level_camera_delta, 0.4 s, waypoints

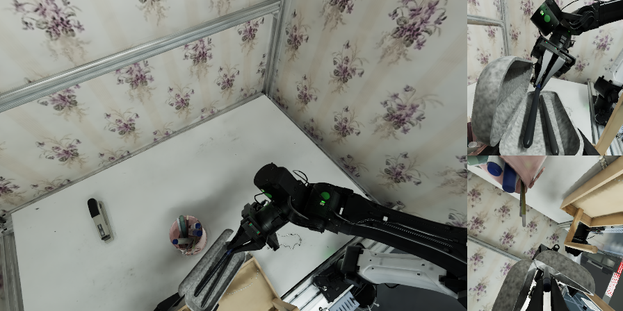R -1 534 77, -75 47 -47, 66 47 -59, 9. L -67 534 -21, 63 -1 78, 78 -4 -63, 65. Camera 757, 0 86 52, 100 0 0

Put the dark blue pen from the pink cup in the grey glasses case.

R501497500500500501494 L500500500500500500460
